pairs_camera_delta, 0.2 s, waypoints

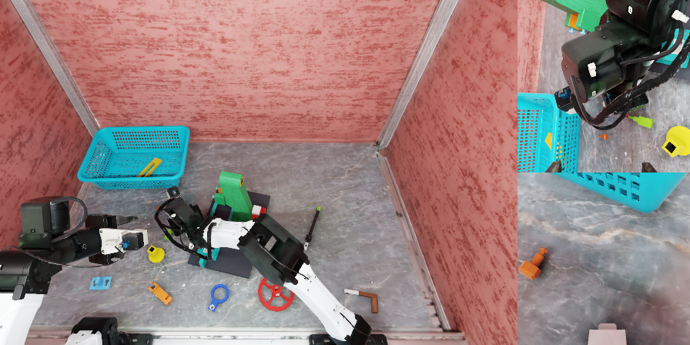R -265 137 990, -47 -15 87, 82 -43 37, 28. L -293 131 682, 48 -8 88, 7 100 5, 45. Camera 882, 1 -63 -78

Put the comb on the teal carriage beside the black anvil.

R: position x=+4 y=+2 z=+5 rotation rx=-0.7 ry=+0.6 rz=-1.0 grip=-3 | L: position x=+0 y=+0 z=+0 rotation rx=+0.1 ry=+0.0 rz=-0.1 grip=-1
